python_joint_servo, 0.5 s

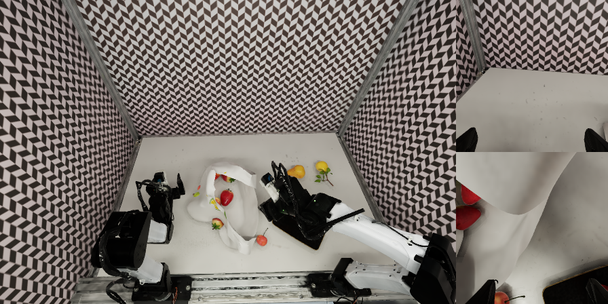R joints 44 71 49 -30 3 6, 248 -80 155, 49 37 -79, 59 -81 -2, 76. L joints -2 90 13 72 -9 -1, 373 321 142, 99 12 -10, 12 -99 1, 92. Camera -108 65 889, 63 0 -77, -2 -100 -2
right.servo_j([0.766, 1.231, 0.863, -0.522, 0.061, 0.105])
right.gripper.move(0.076)
left.servo_j([-0.031, 1.564, 0.226, 1.251, -0.157, -0.015])
left.gripper.move(0.092)

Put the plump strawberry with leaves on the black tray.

right.servo_j([0.943, 1.599, 1.307, -0.724, 0.263, 0.680])
right.gripper.move(0.077)
